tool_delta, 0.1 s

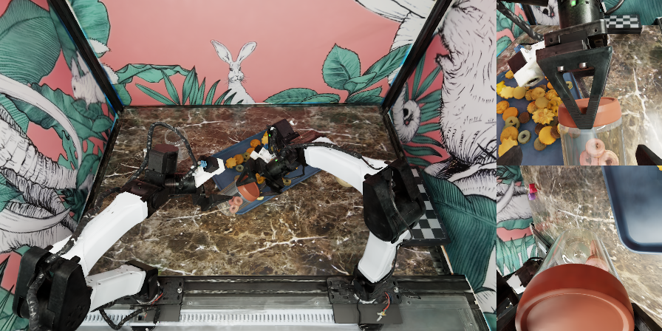R -8 720 398, -74 63 -23, 64 76 0, 83. L -79 676 391, 86 43 27, 25 10 -96, 92. Camera 871, -1 83 55, 100 2 0

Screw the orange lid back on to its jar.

R494510478491503498459 L463513460495486488501
